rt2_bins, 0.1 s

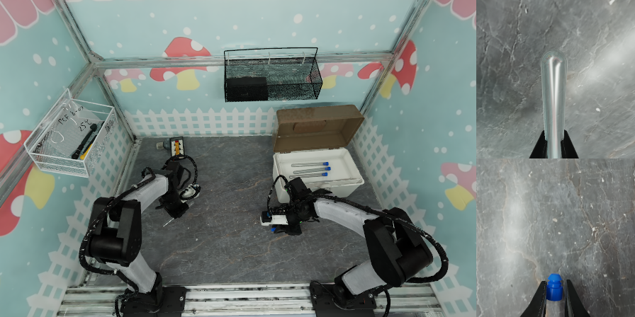R 215 -113 52, -6 50 -87, 100 9 -2, 14. L 284 263 48, -2 1 -100, -71 -70 1, 13. Camera -108 29 884, 62 0 -78, -1 -100 -1

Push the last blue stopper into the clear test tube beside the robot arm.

0 127 129 133 130 133 115 255 128 118 132 124 126 141 255
